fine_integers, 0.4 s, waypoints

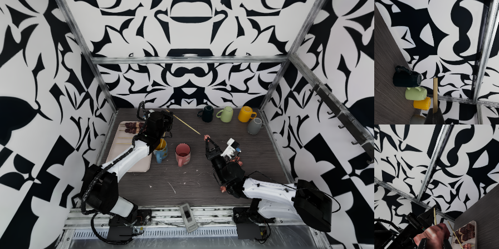R 270 -74 284, 92 34 18, 31 -37 -88, 17. L 447 108 278, 91 -32 -25, 20 -18 96, 3. Camera -128 41 909, 62 -2 -78, -2 -100 1
27007,-7387,28370,-14297,5681,-13845,1728,44702,10777,27785,16307,10337,9179,281

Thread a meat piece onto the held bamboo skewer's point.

27592,-7031,28129,-14352,5678,-13841,1430,44703,10777,27785,16307,10337,9179,0
